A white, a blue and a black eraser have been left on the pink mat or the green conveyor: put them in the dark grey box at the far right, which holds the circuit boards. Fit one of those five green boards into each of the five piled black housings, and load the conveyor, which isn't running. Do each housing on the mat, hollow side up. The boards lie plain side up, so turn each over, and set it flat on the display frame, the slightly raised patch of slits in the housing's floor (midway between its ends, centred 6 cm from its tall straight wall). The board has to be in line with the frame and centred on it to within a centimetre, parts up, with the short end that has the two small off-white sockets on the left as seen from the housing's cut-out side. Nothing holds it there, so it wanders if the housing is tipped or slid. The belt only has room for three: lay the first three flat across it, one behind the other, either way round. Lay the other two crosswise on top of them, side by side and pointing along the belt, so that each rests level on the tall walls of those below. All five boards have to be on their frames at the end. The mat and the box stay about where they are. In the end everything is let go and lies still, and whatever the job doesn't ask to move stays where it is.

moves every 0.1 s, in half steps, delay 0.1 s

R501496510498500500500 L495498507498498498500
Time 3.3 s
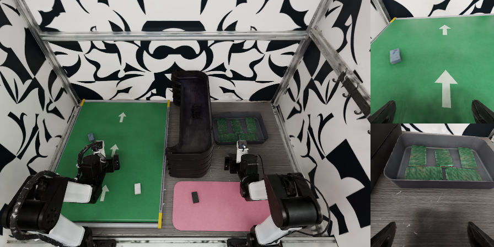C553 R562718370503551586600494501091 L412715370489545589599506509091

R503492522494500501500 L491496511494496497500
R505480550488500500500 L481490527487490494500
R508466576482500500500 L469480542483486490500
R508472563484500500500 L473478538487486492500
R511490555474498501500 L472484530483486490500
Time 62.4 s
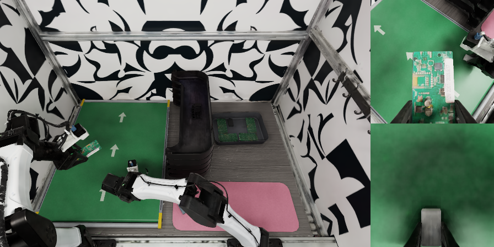C553 R451723333493591541599501516022 L409672345543582537564501423046

R500498502500500500494
R500498502500500500494 L500500500500500500490
R500492500500500500504
R500484500
R502466502 L500500500500500500504
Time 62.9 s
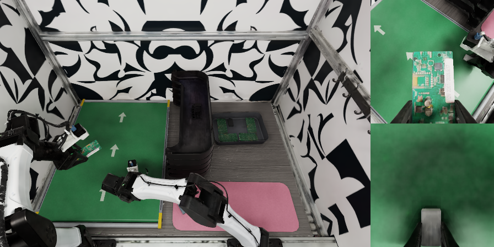C553 R451723333493591541599500516021 L409672345543582537564501423046

R501444504
R502412512504500503500 L500500500500500500490
R503384522507500505500
R517360536511498507500
R527336549515498510500 L500500500500500500504
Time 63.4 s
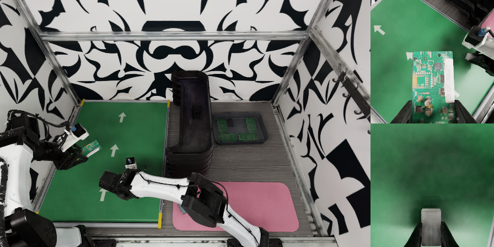C553 R451717333494591540598499517021 L409672345543582537564501423046

R526360545515500510500
R536354556517502510500 L500500500500500500490
R544354559517500508500
R557346565517500508500
R549370552515500508500 L500500500500500500504
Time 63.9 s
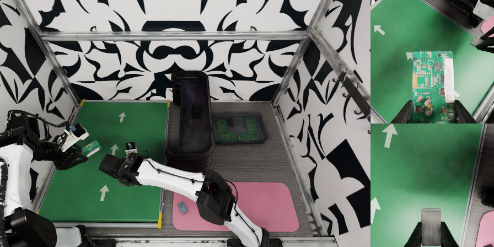C553 R455697340490589545598501519021 L409672345543582537564501423046

R555364553515500510500
R564366556515500510500 L500500500500500500490
R577358566515500510500
R563382552513500510500
R572384553511500511500 L500500500500500500504
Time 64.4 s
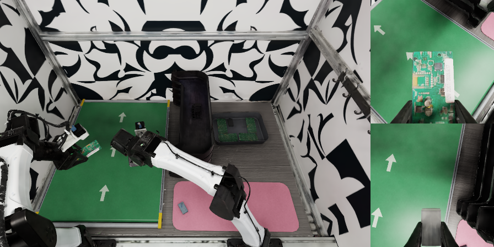C553 R465679352489586551598502518021 L409672345543582537564501423046

R578388552510498511500
R580396554508498511500 L500500500500500500490
R584400553508498511500
R581406546508498511500
R552424523508496511500 L500500500500500500504
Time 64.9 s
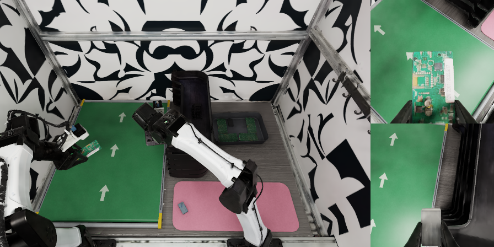C553 R479667365489584553599503515021 L409672345543582537564501423046

R551430521508496511500
R558434527507496509500 L500500500500500500490
R571432535507498509500
R563436530507500509500
R560436528508498511500 L500500500500500500504
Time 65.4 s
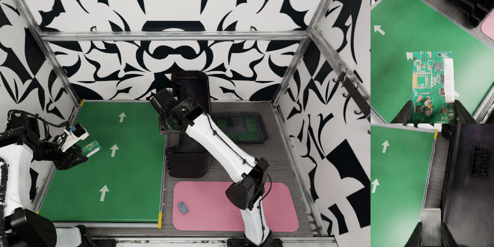C553 R491663372490584553599503514021 L409672345543582537564501423046

R562438528508498511500
R571438531507498509500 L500500500500500500490
R558440525509498509500
R560444524509498509500
R562452526507498507500 L500500500500500500504
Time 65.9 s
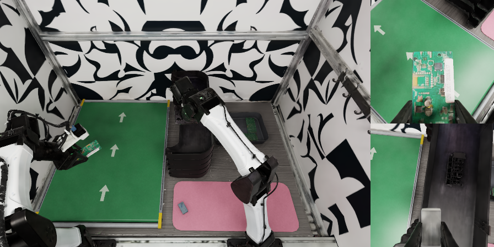C553 R504660380492585553599502512021 L409672345543582537564501423046

R571454531507498507500
R558454525509500507500 L500500500500500500490
R558460527509500507500
R556468527507498505500
R565472534507498505500 L500500500500500500504
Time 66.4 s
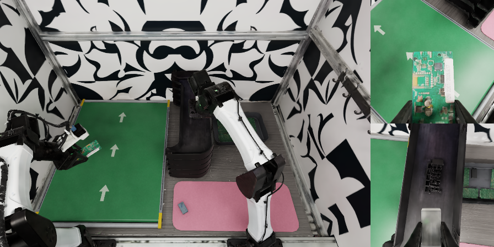C553 R516660387494585552600501509021 L409672345543582537564501423046

R554472529507500505500
R553482533507500505500 L500500500500500500490
R549492536506498503500
R558502545504498503500 L500500500500500500504
R546502540
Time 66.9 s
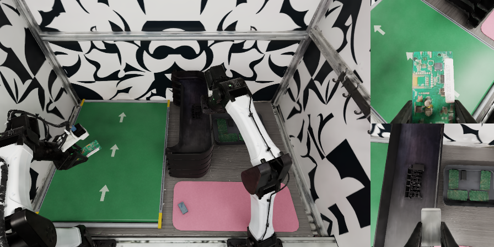C553 R529660392496586551600501507021 L409672345543582537564501423046

R546516544502500502500 L500500500500500500490
R544522545502498502500
R553526551502498502500 L500500500500500500504
R542518543
R544524545503500504500 L500500500500500500490
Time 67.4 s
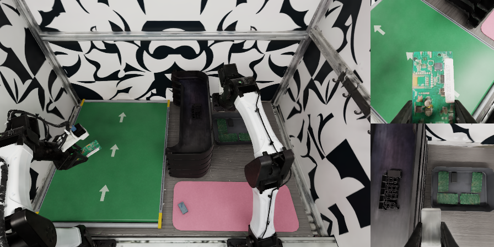C553 R540666399499587549600499505021 L409672345543582537564501423046

R543528547
R547536552503498504500
R540528543 L500500500500500500504
R538532545503500504500
R537530548504498503500 L500500500500500500490
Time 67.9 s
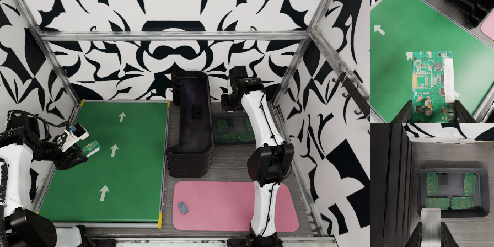C553 R551675405501589546600497503021 L409672345543582537564501423046

R543534553507498505500
R539522547509498505500
R539522547509498505500 L500500500500500500504
R537528548509498505500
R539542553507498505500 L500500500500500500490
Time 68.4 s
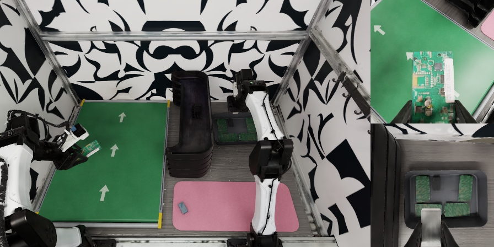C553 R559684411502590543600497502021 L409672345543582537564501423046

R534532546509498505500
R536532546509498505500
R537528548511496505500 L500500500500500500504
R541542551511496505500
R534536542509498505500 L500500500500500500490
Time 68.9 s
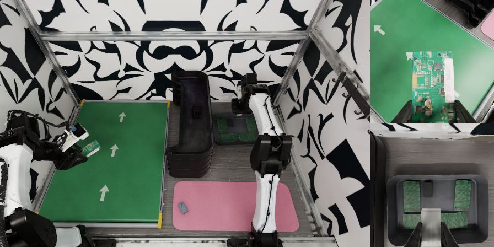C553 R567695417502591542600497502021 L409672345543582537564501423046

R534536542509498505500
R532538542509496507500
R536550546509496507500 L500500500500500500504
R538562543507498507500
R534558540509498505500 L500500500500500500490
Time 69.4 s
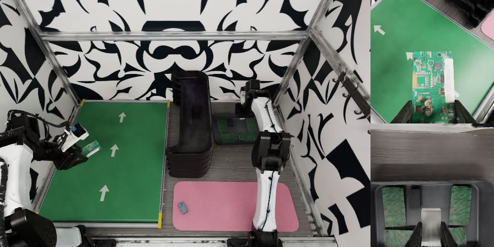C553 R574709421501592540600498502021 L409672345543582537564501423046

R523540537511498505500
R510532533511496505500
R505532524509496505500 L500500500500500500504
R504534518505498505500
R504534514503498506500 L500500500500500500490
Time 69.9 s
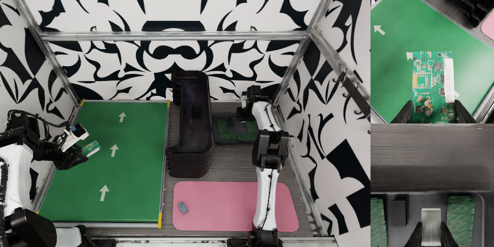C553 R577719425501591540600498502021 L409672345543582537564501423046

R504528514505498505500
R504520514507498505500 L500500500500500500504
R504514512507500505500
R504512514507500505500 L500500500500500500490
R506508513507500505500
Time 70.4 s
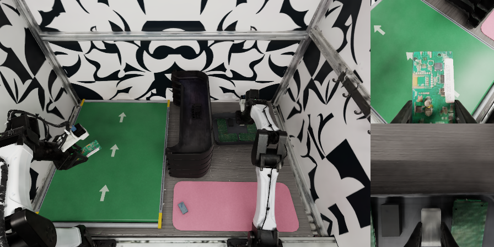C553 R577725425501592539600498502021 L409672345543582537564501423047

R504510512505500505500
R503514510505500505500 L500500500500500500504
R505512507503500506500
R505510507503500506500 L500500500500500500490
R503504508505500505500
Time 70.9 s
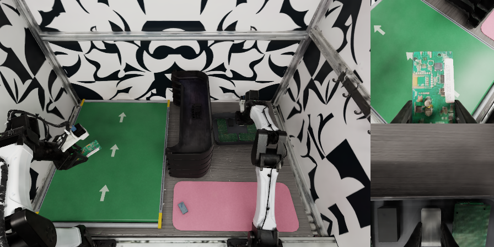C553 R577726425501592540600498502021 L409672345543582537564501423047

R503500510505500505500
R505498509505500505500 L500500500500500500504
R505496509505500505500
R503496510505500505500 L500500500500500500490
R503496508
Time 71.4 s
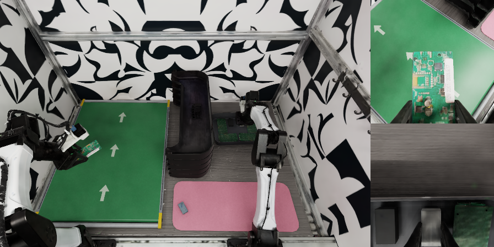C553 R578727425500592540600499502021 L409672345543582537564501423047

R499498506
R497498504 L500500500500500500504
hold
L500500500500500500490
hold
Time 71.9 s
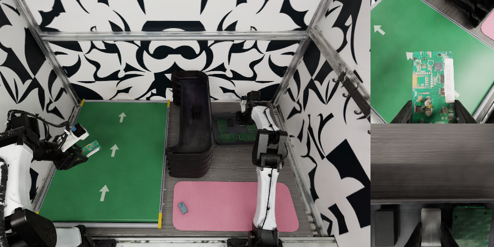C553 R578727426498591541600501502021 L409672345543582537564501423047

R500496502
R500494502 L500500500500500500504
R500496502
R500496500 L500500500500500500490
hold
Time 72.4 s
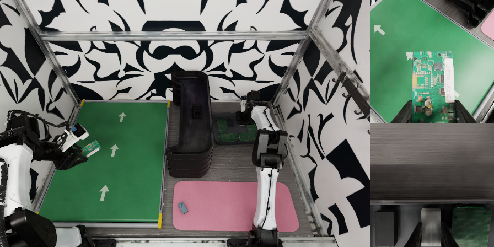C553 R578727426499591542600501502021 L409672345543582537564501423047

hold
L500500500500500500504
R500498498500500500514
R500500498500500500510 L500500500500500500490
R500500498500500500506
